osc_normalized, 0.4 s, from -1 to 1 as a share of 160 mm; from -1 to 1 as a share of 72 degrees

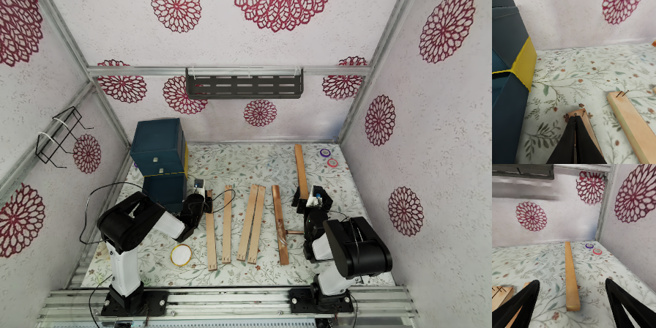R 350 -316 143, 98 -18 -7, -18 -98 1, 93. L 405 116 47, 91 -12 -40, -14 -99 -1, 0. Camera -111 -55 872, 64 -1 -77, -1 -100 0

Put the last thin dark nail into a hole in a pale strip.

[0.000, 0.000, 0.000, 0.000, 0.000, 0.000, -1.00, 0.019, -0.004, -0.032, 0.001, -0.002, 0.000, 1.00]
